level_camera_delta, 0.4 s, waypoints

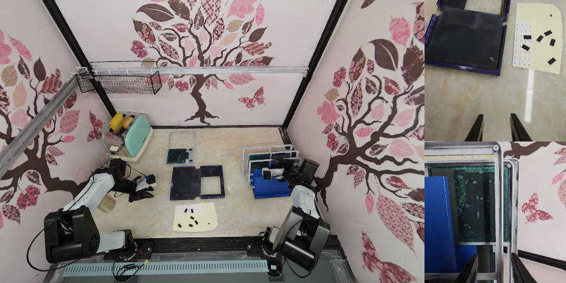R 298 726 469, -34 42 84, -3 -90 44, 38. L -298 783 340, 59 80 11, 20 -1 -98, 29. Camera 892, -1 77 64, 100 1 0

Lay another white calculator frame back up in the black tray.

R505498505501502498501 L500500500500500500499
